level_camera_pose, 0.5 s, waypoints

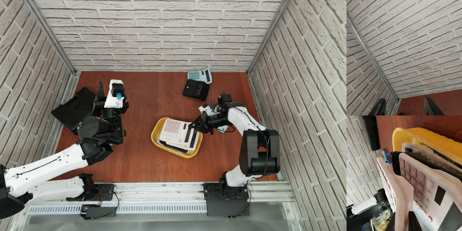R 99 765 386, -86 51 -1, 50 84 -22, 14. L -209 489 397, -21 -15 97, 86 43 26, 45. Camera 911, 2 86 50, 100 -2 0
R525691346414551499550584478014 L448622349479485597586543526045

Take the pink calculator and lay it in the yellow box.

R526697347415552505550584480000 L448622349480485597586544525044
